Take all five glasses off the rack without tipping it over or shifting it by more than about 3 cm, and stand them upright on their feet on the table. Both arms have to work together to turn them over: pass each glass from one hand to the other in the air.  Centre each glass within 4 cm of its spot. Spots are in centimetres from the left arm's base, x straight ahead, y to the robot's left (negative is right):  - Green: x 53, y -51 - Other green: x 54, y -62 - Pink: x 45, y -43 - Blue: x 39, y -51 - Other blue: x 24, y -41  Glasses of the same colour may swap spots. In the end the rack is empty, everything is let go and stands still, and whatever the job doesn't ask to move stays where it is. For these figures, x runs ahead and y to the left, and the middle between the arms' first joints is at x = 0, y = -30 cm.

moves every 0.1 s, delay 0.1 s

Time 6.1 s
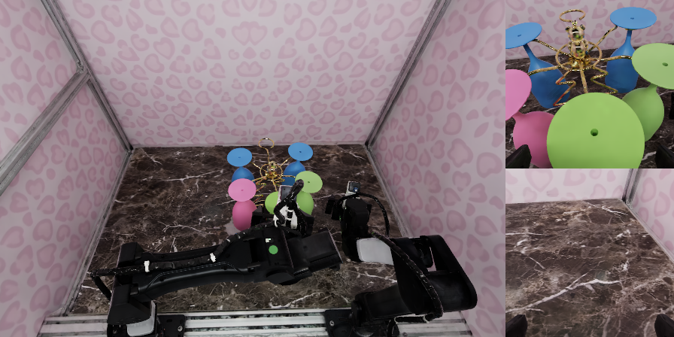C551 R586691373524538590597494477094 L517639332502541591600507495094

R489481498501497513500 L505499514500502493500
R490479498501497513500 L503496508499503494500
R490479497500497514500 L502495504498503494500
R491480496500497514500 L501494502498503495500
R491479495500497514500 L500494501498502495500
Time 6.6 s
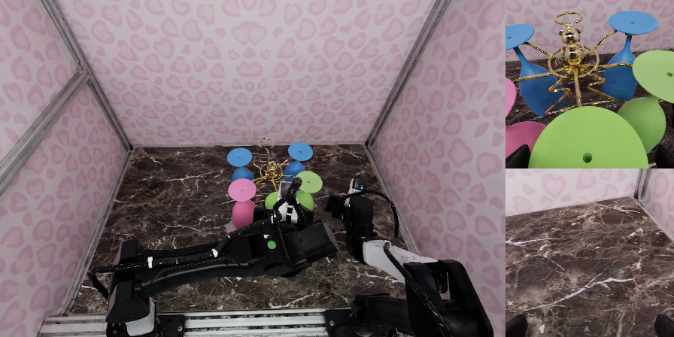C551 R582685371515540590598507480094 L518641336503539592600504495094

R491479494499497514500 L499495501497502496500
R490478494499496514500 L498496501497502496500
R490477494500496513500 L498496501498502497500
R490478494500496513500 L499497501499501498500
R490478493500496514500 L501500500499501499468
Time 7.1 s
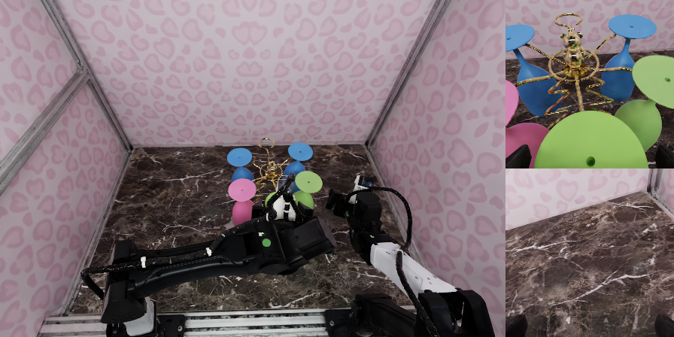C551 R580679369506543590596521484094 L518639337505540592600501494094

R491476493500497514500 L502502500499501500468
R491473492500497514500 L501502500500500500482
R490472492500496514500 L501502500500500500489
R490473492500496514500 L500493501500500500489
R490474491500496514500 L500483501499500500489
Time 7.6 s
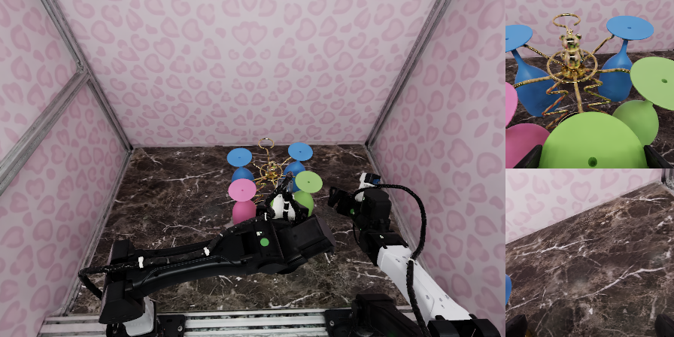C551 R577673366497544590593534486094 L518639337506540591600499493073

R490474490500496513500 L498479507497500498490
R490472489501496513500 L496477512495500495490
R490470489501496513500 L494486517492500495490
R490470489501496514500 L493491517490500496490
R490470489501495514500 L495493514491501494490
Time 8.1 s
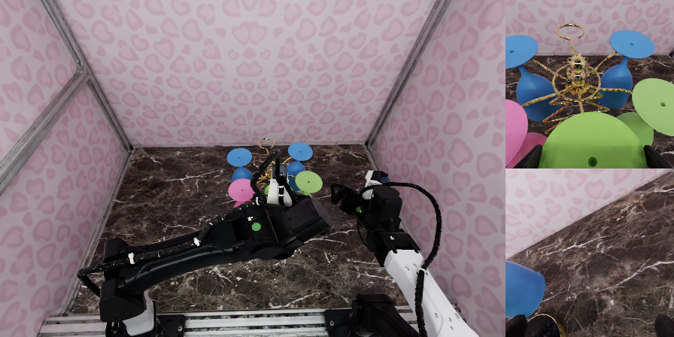C551 R575665363488544589588547489094 L517633340508544590600494494073

R490470488501495514500 L497496511492502493490
R490469488501495514500 L498502510492502494490
R489468487501495513500 L497500510492502492490
R489468487501495513500 L496497510494501492490
R489468486501495513500 L496494509495501491490
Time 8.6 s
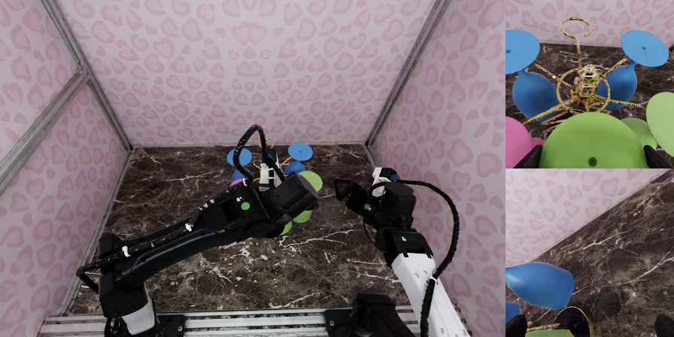C551 R572656359478541588579561492094 L514633347512554584599486495073

R490469485501495514500 L494492505497501492490
R489468485501495514500 L492492503498501493490
R489468485501495513500 L490492499500501494490
R488467485501494513500 L489491496501501495490
R489468484501494513500 L489490489501500496490
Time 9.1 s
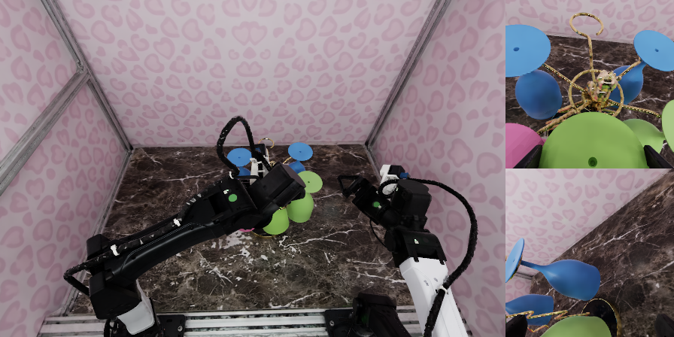C551 R570646355469537587569572494094 L509634349514558581598481496073

R489468484501494513500 L490489484502500496490
R487469484501494513500 L490487474503500498490
R486468484501494513500 L489487465503499500490
R487470485501495513500 L487480461503498498490
R488472486501495512500 L482476463503495497490
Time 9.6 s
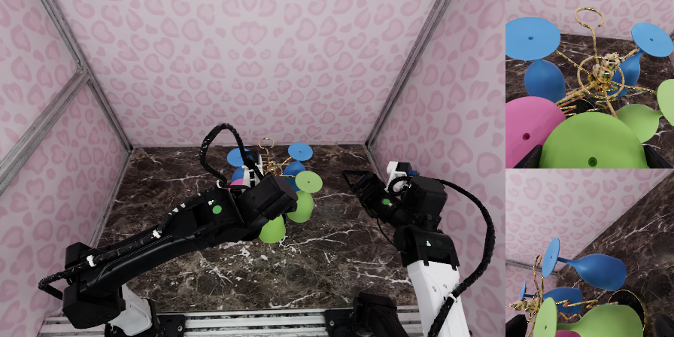C551 R567637351460532586558581496094 L506631340518557580598480492073

R490476487501496510500 L479473469503493495490
R489475487501495510500 L475464475501491488490
R488473486501495511500 L472459480498490482490
R490476488501496508500 L475466488498491484490
R489475488502496509500 L477467489498492481490
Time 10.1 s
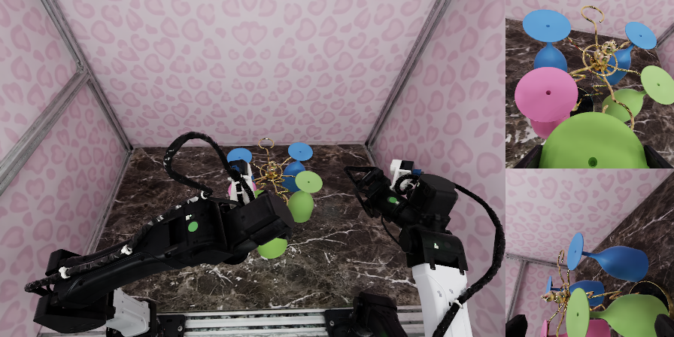C551 R565630348454528584548588497094 L501622328521557580595470496073

R488475488501496510500 L480470488496493480490
R486472487501495511500 L483469489495493476490
R484469487502495512500 L484467490495494473490
R483470487502495512500 L487470494496494472490
R481471488502494513500 L490474498496494471490
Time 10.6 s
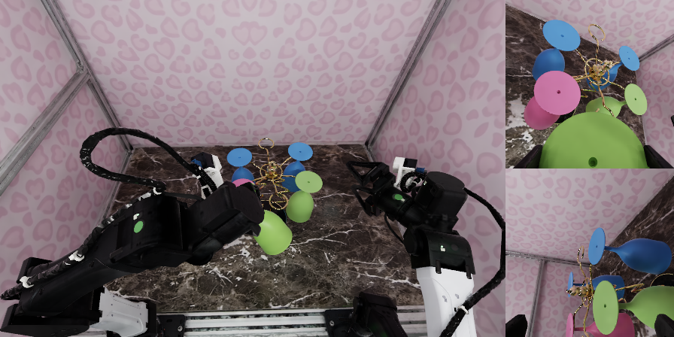C551 R562624346450524583539592497094 L494612325527554580586450504073

R481470489503495512500 L498480507498494470490
R481467491504495512500 L504486513499495470490
R481466492504496512500 L511489522501495469490
R483466494505497512500 L516486526504495467490
R483467496505499512500 L519484532506495466490
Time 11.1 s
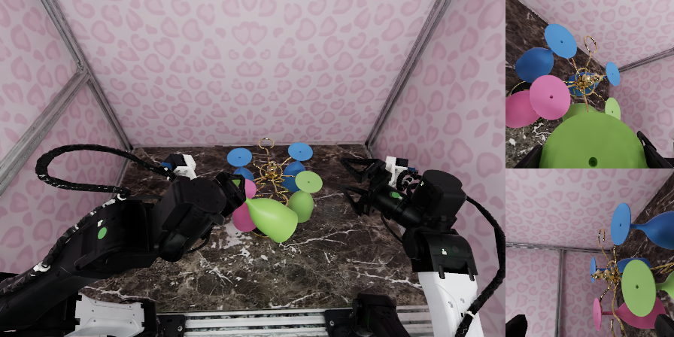C551 R555619344441518578524597495094 L488609327536546581567427512073

R483469498505499512500 L521481535507496465490
R482470500505500512500 L520479541509496464490
R483471502505501512500 L520477543510496463490
R490476503505502509500 L517474530509498470490
R494479504505503507500 L516470526509498472490
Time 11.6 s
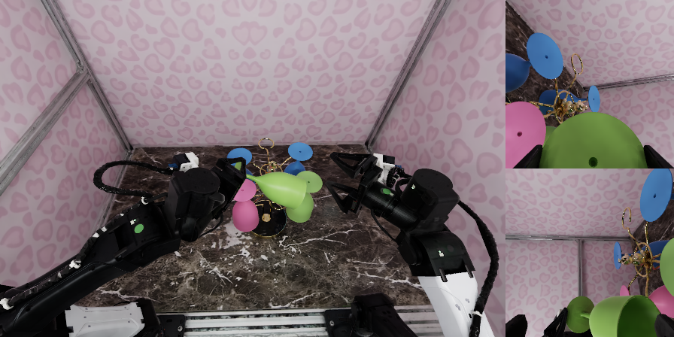C551 R545613342434510574511599496094 L490614342538531587543411514073

R496483505504503506500 L515471526509498474490
R495485505504502505500 L515479528508498477490
R495486504504502505500 L512486527507498480490
R496487504504502504500 L512484521506499482490
R497488503504502504500 L510481516506499483490
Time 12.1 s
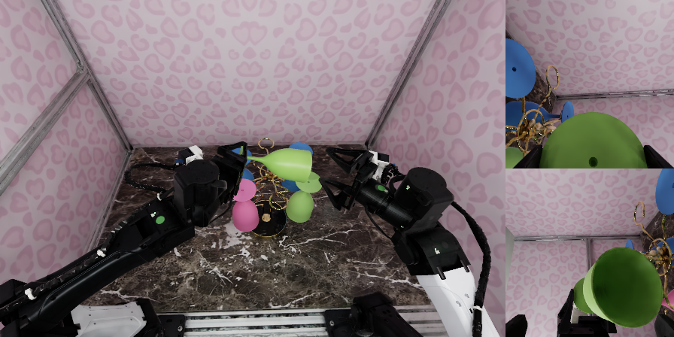C551 R541610343433506574504600496094 L493612353538517591521403509073

R498489503504502503500 L509480513506500485490
R499490503504502503500 L508483512505500487490
R499491502504501502500 L507486511505500488490
R498492502504501502500 L507488511504500489490
R498493502504501502500 L507489511504500489490
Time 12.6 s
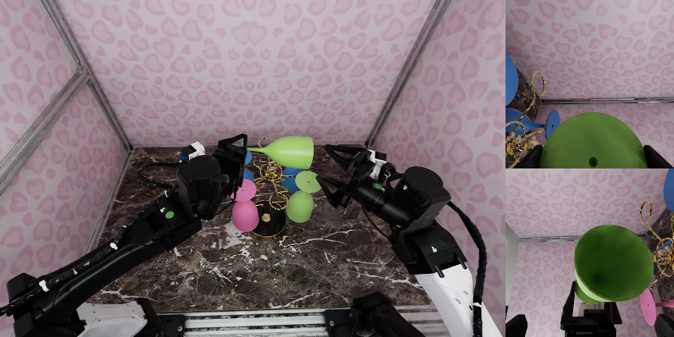C551 R540608344434504575501600496094 L493610358537511592513401506073

R498493501504501502500 L506489509504500490490
R500494501503501501500 L506489506504500491490
R501494501503501501500 L506488503503501492490
R501494501503501501500 L505487502503501493490
R501493501503501501500 L505488502503501493490
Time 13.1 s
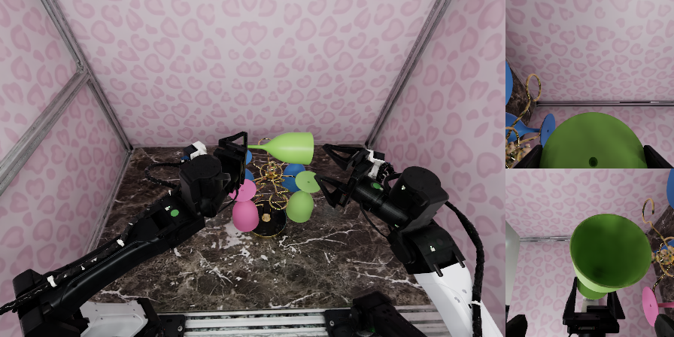C551 R539608344434503575500600497094 L494611360536508593509401505073

R501494500503501501500 L505488502503501494490
R500496500 L505489502503501494490
R500498500 L503491501502501496490
L501492500502501497490
L500494499
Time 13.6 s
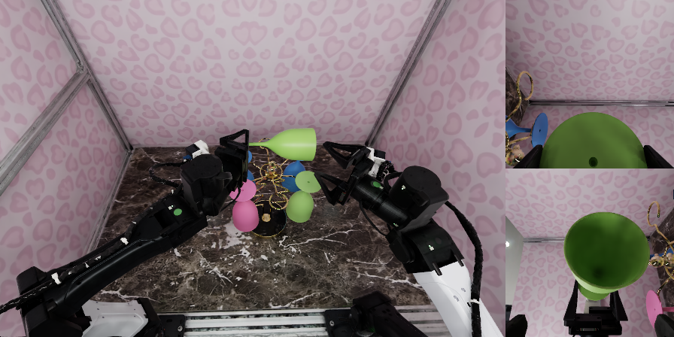C551 R539607345434501575500600499094 L495609361537505593505400504073

L499495499
L499497500
L499498500
L499498500
L499498500
L499498499
L499498499
L499498499
L499498499
L499498499
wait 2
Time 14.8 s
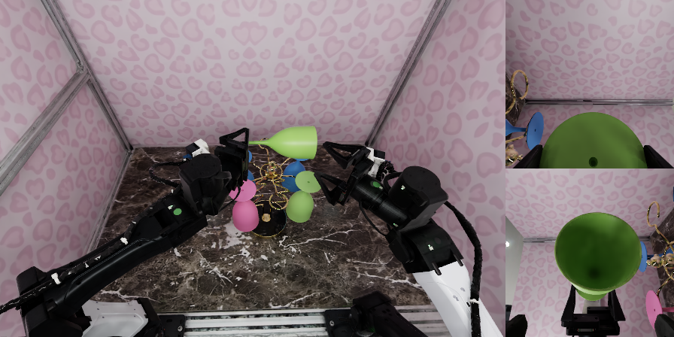C551 R539607345434501575500600499094 L495608361538503593503400502073

hold
hold
R492502512
R484504523500500501500
R477503533
R475504539
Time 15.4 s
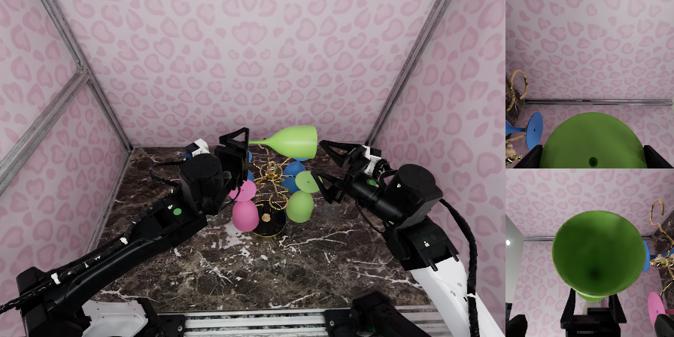C551 R536608347433501574499600499094 L495608361538503593503400502073

R479498535502503502500
R482488528505503502500
R487482520505503503500 L504497497
R490483517504503502500 L506496496501502498490
R496484509504502502500 L505496497
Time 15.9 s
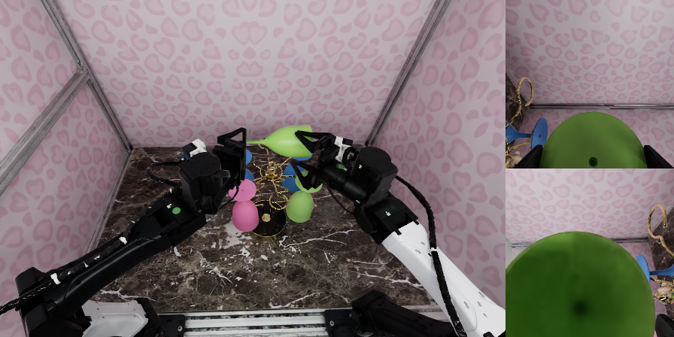C551 R527613360433504574500600495094 L493609362535505594505400504073

R499485504504502502500 L503496498
R501485501504501502500 L501496500
R501486501503501501500 L499497501
R500488501 L499498501
R500488501 L499498501
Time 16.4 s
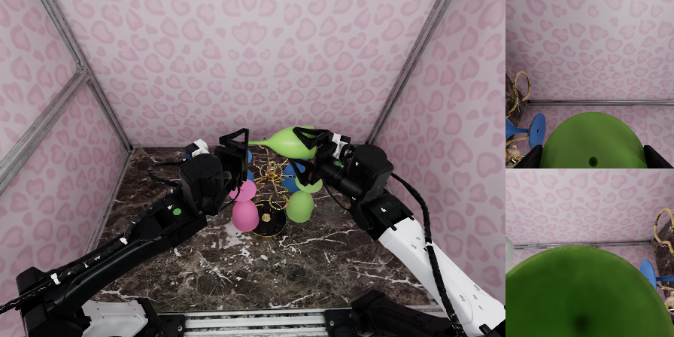C551 R526612362434502575499600497094 L495608361537504593504400503073

R500490500 L499499501
R500494500 L499502501
R500498500500500500472 L499504501
R500500500500500500472 L500505501
R499502500499500500484 L500503501
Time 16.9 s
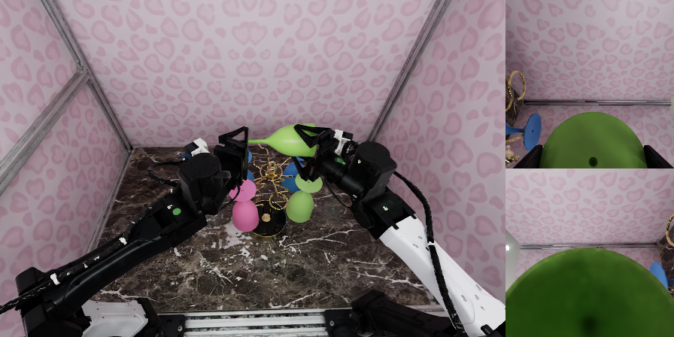C551 R526608362435499576498600499082 L495607361537503593503400502073

R499503500499500500487 L500503501
R499503500499500500487 L500503501
R499503500499500500487 L500503501
R499503500 L500503501499500501521
R499503500 L500503501499500501521
R500503500 L500503501499500501515
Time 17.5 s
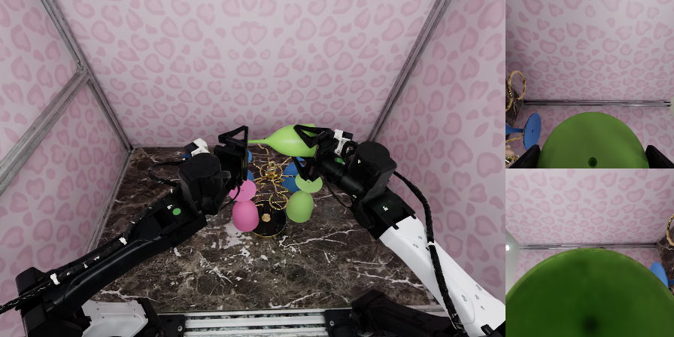C551 R525608362435500576498600499079 L495607361537503593502400502085

L500503501
L500503501
L500503501
R515501505501500498490 L492503488
R528501509502499497490 L483503476500501502500
R531501521505498493490 L490505477502504507500
R522500527508496490490 L501510484503505512500
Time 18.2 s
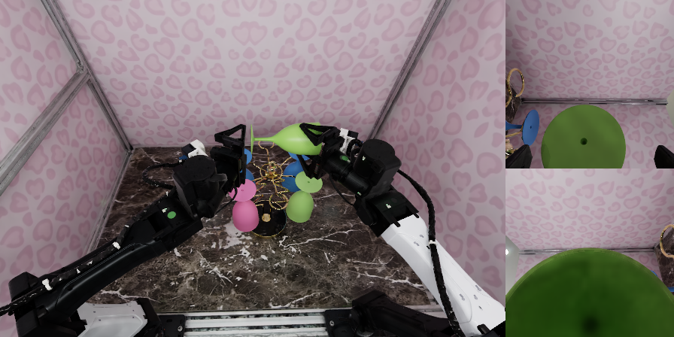C551 R532609365438501578499600499079 L493605357538501592501400501093

R512499532510492487490 L516517495503507517500
R504491522511492490490 L520524499501506517500
R506482521515492489490 L523523500502508517500
R507477522518492488490 L524520501503509518500
R511477532519493486490 L527518501504510519500
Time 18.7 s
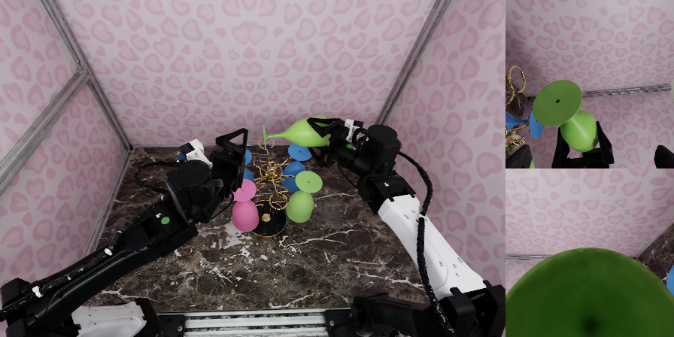C551 R538616377437508577510599498079 L494605355542501591510401496093

R509483525516494488490 L522514501503509515500
R508489524515493487490 L521510500504509515500
R508489525516493486490 L521508498505510516500
R512488532517493484490 L523509499506511518500
R513495535517493483490 L524512499506511520500
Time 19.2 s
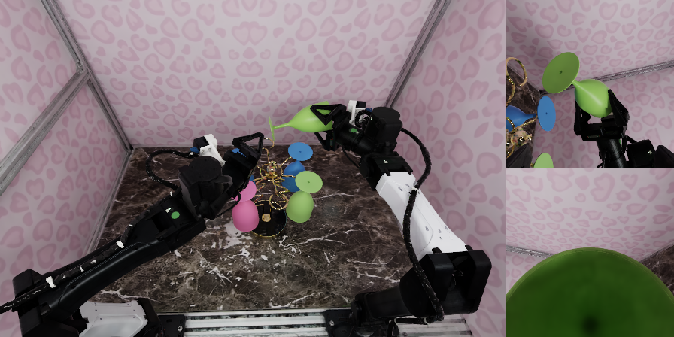C551 R543614391434507575523597512079 L501608356550504586525404491093

R513500535516492481490 L524514498507512521500
R510503529514492482490 L521514498506511520500
R509509528513491481490 L521514496507512521500
R508515526512490480490 L521514495507512522500
R507515521510491482490 L518514496506511519500
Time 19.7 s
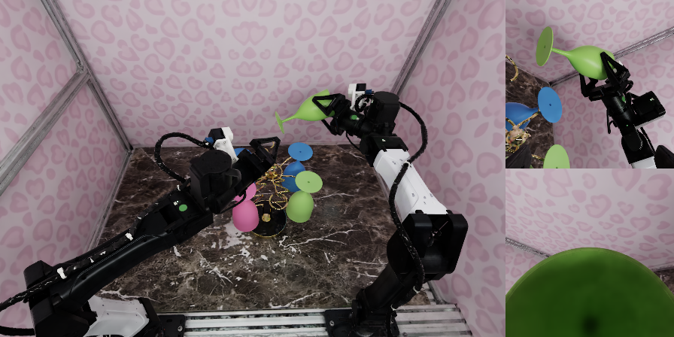C551 R550617408431509572542586529079 L510609355560509579542412478093

R505526516508490482490 L517515495506511520500
R502534510506489481490 L517517493506512521500
R500532507506489482490 L515516494506511520500
R498537503505489482490 L515516493506512520500
R496540499504488482490 L515517492506512521500
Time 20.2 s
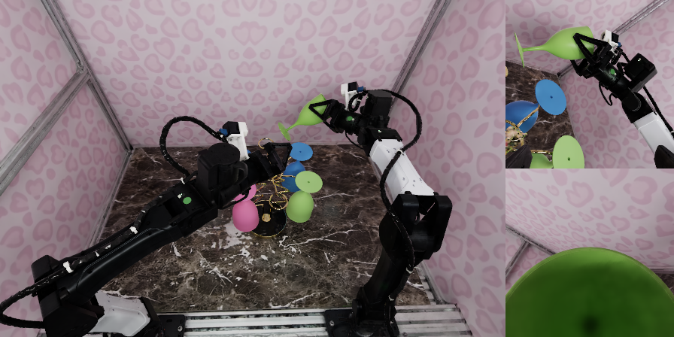C551 R551629416428519567556573540079 L515610354567516573555424466093

R496537497503488483490 L514517492506512520500
R495540497504487481490 L515518490506513521500
R494542497505486479490 L516520489507514524500
R494531496504488484490 L513518490505512519500
R495531498505488483490 L513520490506513521500
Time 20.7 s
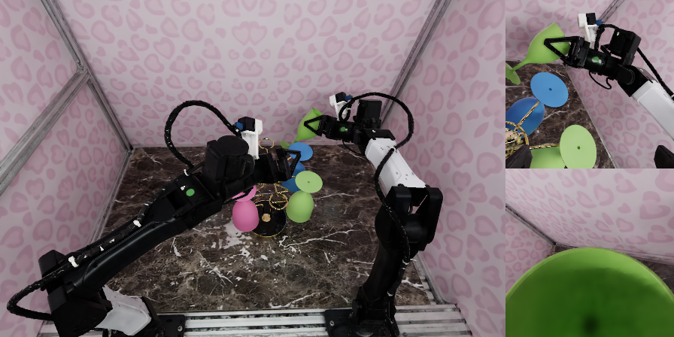C551 R551644416427533560566557549079 L519612352572525565564439453093

R494532498505488481490 L513523490506514523500
R493534500507486478490 L517523491508516525500
R493537500506486476490 L517525490508517527500
R494538499506485475490 L516529491508517528500
R495537498506486475490 L515530491508518528500
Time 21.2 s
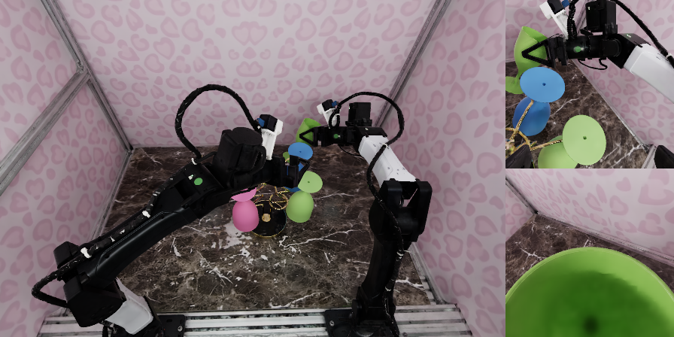C551 R550654417429545554570538561079 L524614351574535558568457440093

R496535498507485475490 L515531493508518528500
R497535498507486475490 L514532493508518528500
R497538498506488480490 L512532494507517527500
R498540497503490485490 L509532494506516525500
R499540497501492489490 L507530494505514522500
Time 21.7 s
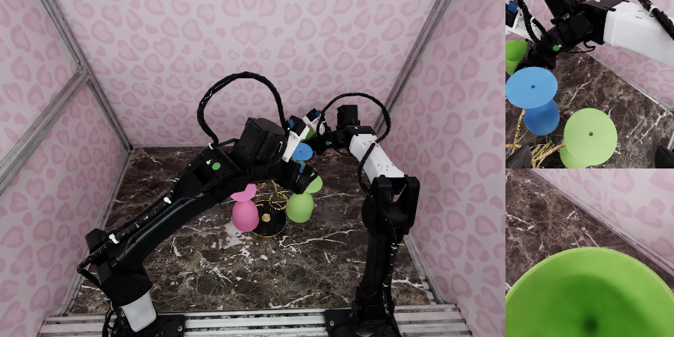C551 R548667418437560549566508575079 L531619351571551549563485424093

R500533498500495493490 L504526494503510517500
R499530498499496496490 L503524494502509514500
R497525498499497498490 L503521495501508513500
R496523499 L504519497501507511500
R496523498 L504519497500506510500
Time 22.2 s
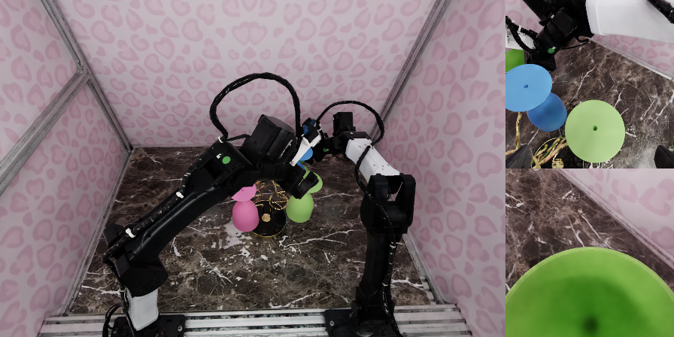C551 R549676418440564548563501577079 L533623350568559545556498417093

R496522498 L503520496500506510500
R496518498 L503518496499505508500
R496517498 L502516496499504507500
R496518497 L501515496498503506500
R496520496498498501490 L502513496498503505500
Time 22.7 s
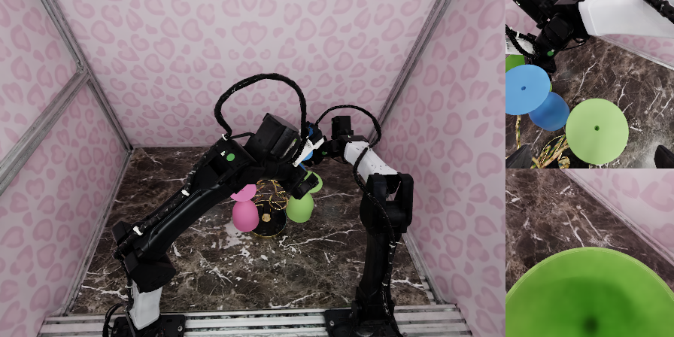C551 R549679419441564549563500577079 L533624351566562543553503415093

R496519496498498501490 L503513496498502504500
R496515497498498501490 L502513497498502504500
R496511498 L501509497499501503500
R496509497498498501490 L500507499
R496510496497498501490 L500505500
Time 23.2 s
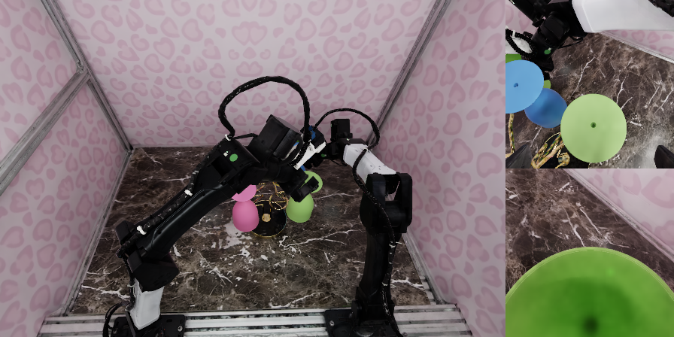C551 R549682419441564549563500577079 L534626350565564541551504414093

R497511496497498501490 L500504500
R496510496497498501490 L500504501
R497510496497498501490 L500503501
R497507496498498501490
R497504496
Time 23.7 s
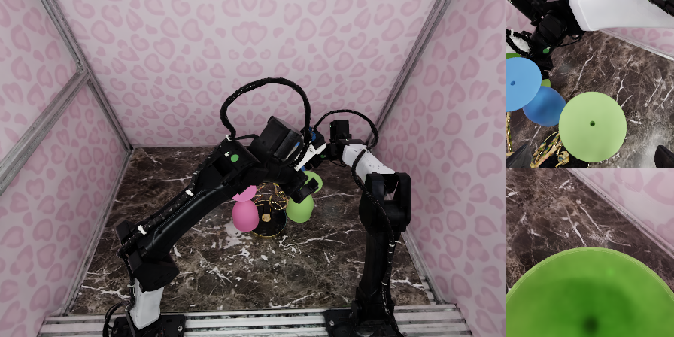C551 R549684419441565548563500578079 L534627349564565541551504414093

R498501496
R498499498
R498498498
R498498499
R499499499
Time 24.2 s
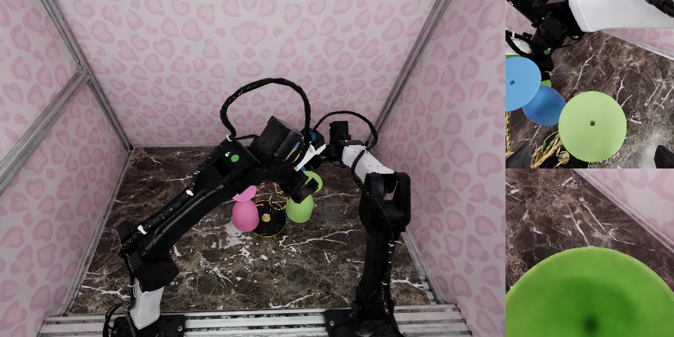C551 R548685418440565547562501578079 L534628349564565541551504414093

hold
hold
hold
R500499499499500500516 L505507503
R500499500499500500516 L510514506500501499500
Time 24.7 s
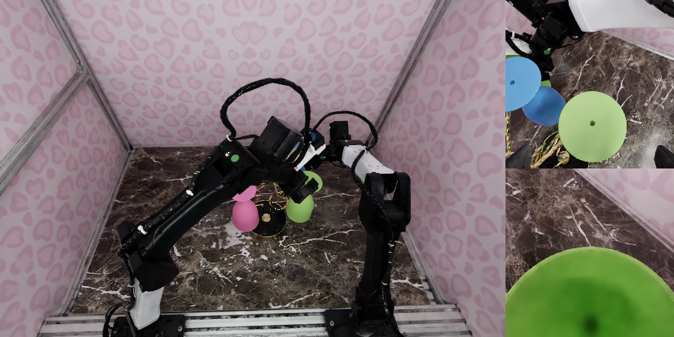C551 R548685418439564546562501579079 L534628349564565541551504414093

R500499500500500500513 L515521509
L518520511501502498500
R504494498 L518514511502501497500
R508490495 L517509510502502496500
R514483490 L513504507502501496500
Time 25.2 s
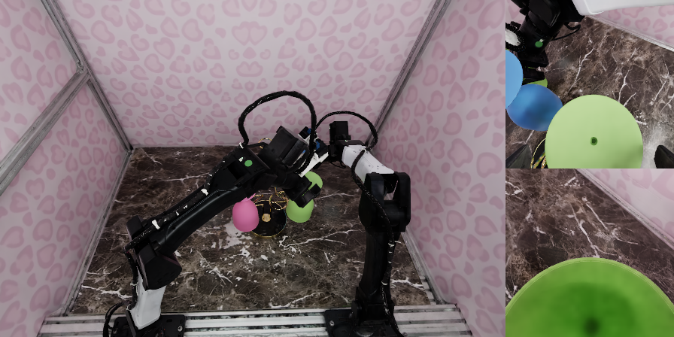C551 R548685417439565546561502579093 L538638352562568539551503414093

R518476485 L510501505502501496500
R525468481 L507498503502501496500
R528459478 L505496502502501497500
R527455475 L504494501502501497500
R525457473502500501500 L503492501502501497500
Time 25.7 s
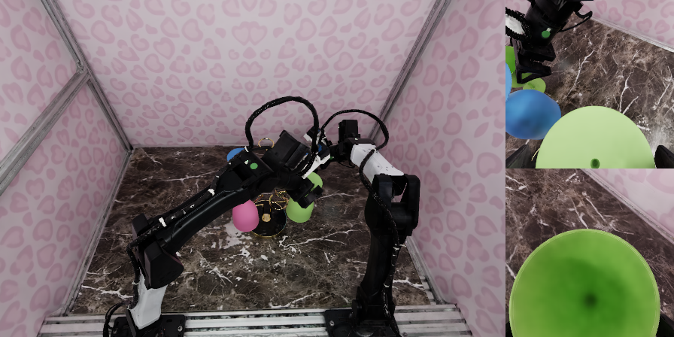C551 R554682414439566545562504579093 L540641354563567540551503414093

R524462470500501502500 L503493500501501497500
R523466468498501504500 L502494500
R521469465497502507500 L502495500
R520469464496503509500 L501496500
R517469462495504511500 L500497500501501499469
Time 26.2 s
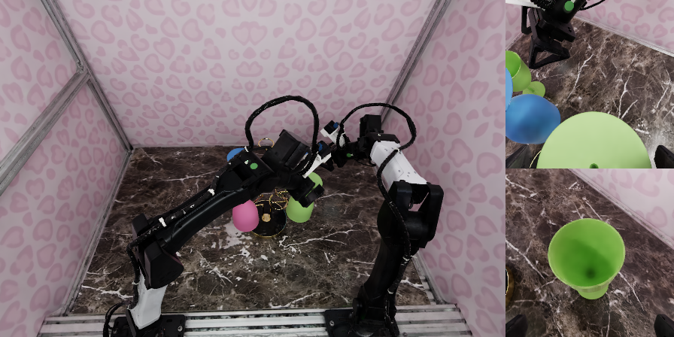C551 R565668405438563546564506577093 L541640354565565540550503414093

R515467463495505512500 L499497500501500500469
R513468463495505513500 L499498500500500500483
R511468463494506514500 L498498500500500500488
R509469464493506515500 L498489500500500500488
R508469465493506515500 L497480500499500500488
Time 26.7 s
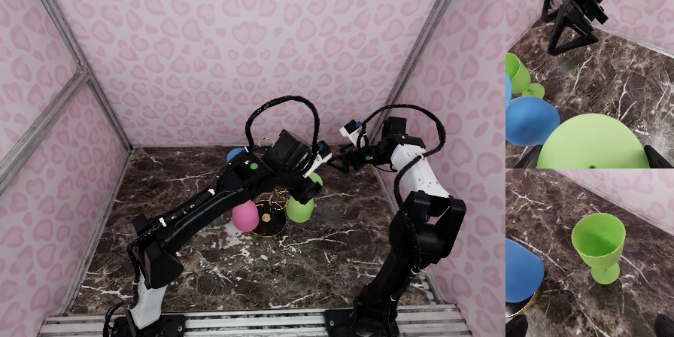C551 R572659394433557547567519572093 L542640354565565540550503413074

R506469465493506516500 L492476503497500499490
R505470465493507516500 L486480506495500499490
R504470466492507516500 L481493505493500501490
R503469467492507515500 L480501507493499502490
R502469468492507515500 L482503505493499502490
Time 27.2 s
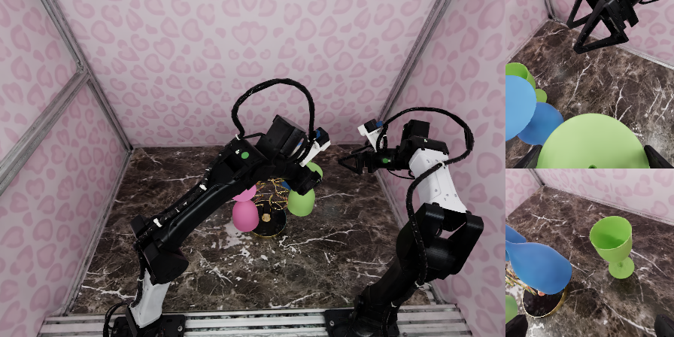C551 R577649384429549550568534564093 L539631355568563538549500413074

R501469468493507515500 L485500502495500501490
R500468469493507516500 L486495500496500500490
R499469469493507516500 L485491500
R499471470492507516500 L485490495
R498472470492507516500 L486488491
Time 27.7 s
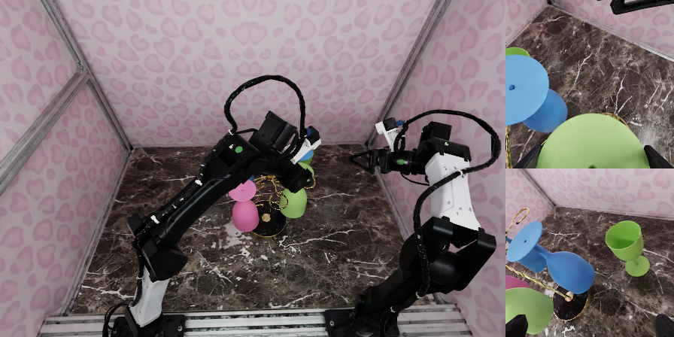C551 R579639376426542553568549556093 L534633357566567535550496413074

R498472471492508516500 L489487484
R497472471492508516500 L492484481
R496472472492508516500 L499483477502500497490
R496473473492507516500 L507483472503500497490
R496476475492507516500 L512478466503498497490
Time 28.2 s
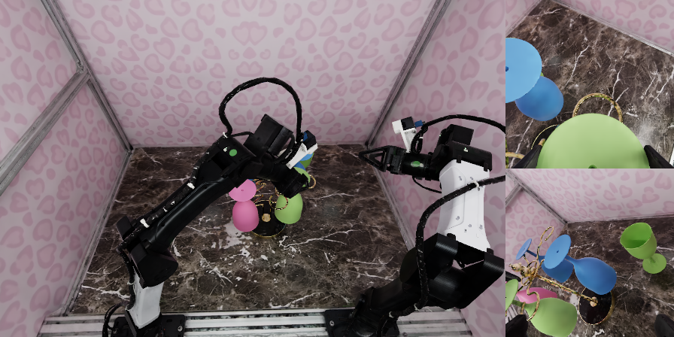C551 R580629368426534558564562545093 L532633351565568533548496413074

R495477476492507516500 L513473464503497496490
R495481480493505513500 L508473473502495496490
R494481480493505513500 L498459480498491491490
R494480480493506514500 L490450487494487487490
R495483483495505511500 L487458492494488488490
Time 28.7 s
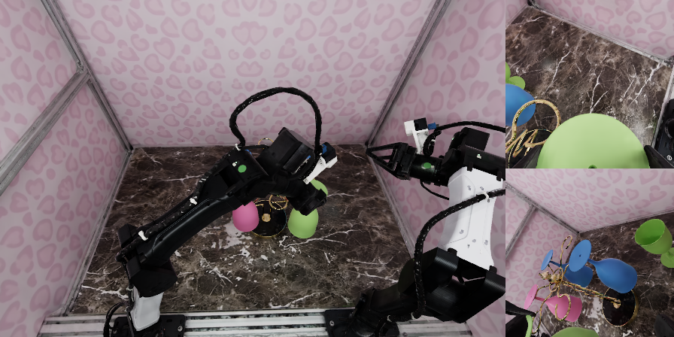C551 R580622362426528561557574535093 L539627338568566532547494412074

R492481482495505511500 L485462494490487487490
R491481482495506512500 L482464495488487485490
R490481483494506514500 L480461498486485481490
R490480483495507514500 L477457500486484478490
R489480485496506513500 L478458503486484476490
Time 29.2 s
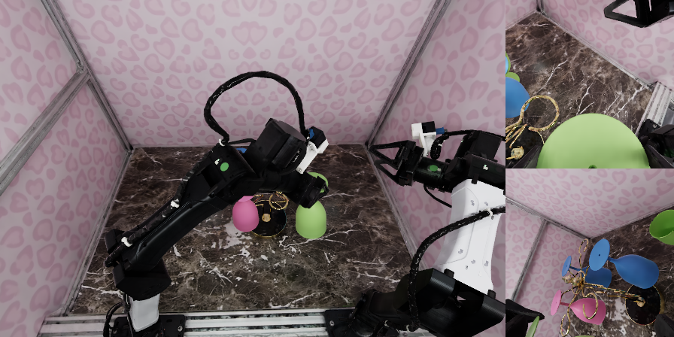C551 R577617356427524564550582527093 L536618336572560535556479420074

R490483487496506512500 L481461508486484474490
R490485490496505511500 L484468510486484474490
R489486492496505511500 L485471511487484473490
R488487493496504510500 L485471512488484472490
R487488493497504509500 L484469513489484471490
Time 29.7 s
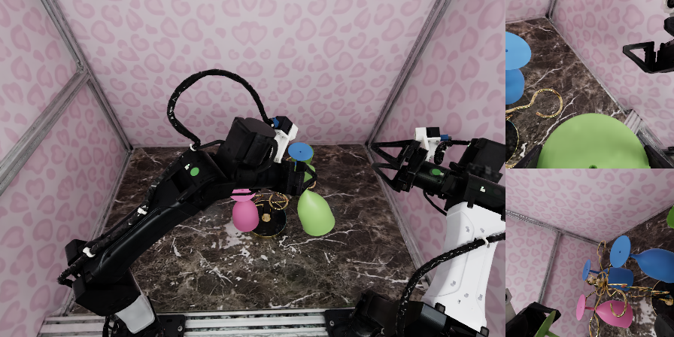C551 R572611351429517568538591517093 L527611338578548541563450440074

R487488495497505509500 L483468515490484471490
R487490496497506508500 L482469516490484470490
R486490497497507508500 L481472517490484471490
R486490499497509508500 L479474519491483471490
R483491500497510510500 L477474520491483471490
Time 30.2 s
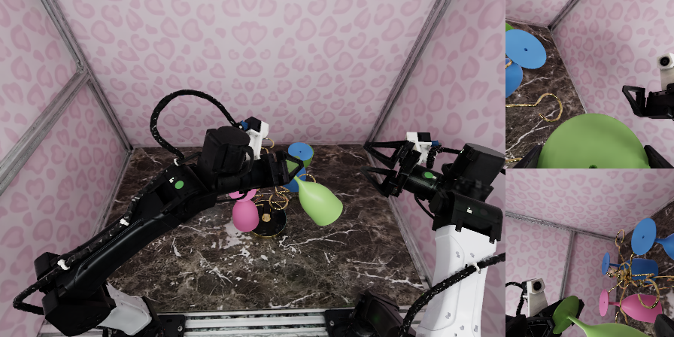C551 R564608346427512567526596512093 L521609343580534550556427461074

R481490501497511511500 L475474521491483471490
R479490503497512511500 L472475522491482470490
R479490505497513512500 L471476523492482470490
R481492508498513512500 L469479524492482471490
R484493510499514511500 L468479524492482471490
